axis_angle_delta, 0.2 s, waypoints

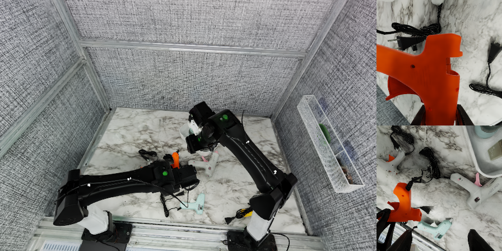R 288 -50 273, 21 28 -94, 45 -88 -16, 59. L 194 60 168, 51 11 -85, -77 -39 -51, 30. Camera -111 -30 879, 65 2 -76, 6 -100 2

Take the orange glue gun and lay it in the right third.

right position: 0.1 1.9 0.2; rotation: 0.35 0.20 -0.92 7.3; gripper: 5.8
left position: 1.5 -0.9 1.8; rotation: 0.45 -0.72 -0.53 5.5; gripper: 0.0
